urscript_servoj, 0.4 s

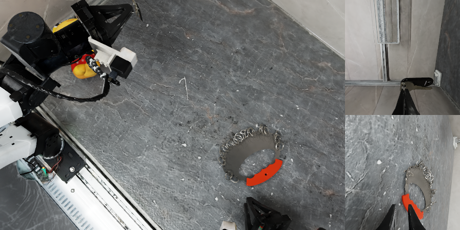R joints 7 79 25 -4 -43 -113, 252 -159 51, 30 72 -62, 60 36 71, 17. L joints 10 45 23 22 20 90, 323 305 269, 99 -17 -2, -2 0 -100, 2. Camera 145 -2 750, 19 18 -97, 70 -71 0
servoj([0.1268, 1.3784, 0.4319, -0.0672, -0.7434, -1.9666]) # right
rq_move(208) # right
servoj([0.1819, 0.7866, 0.3956, 0.3855, 0.3480, 1.5757]) # left
rq_move(250) # left

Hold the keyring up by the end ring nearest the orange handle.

servoj([0.1136, 1.3816, 0.4327, -0.0484, -0.7955, -1.9740]) # right
rq_move(210) # right
rq_move(255) # left
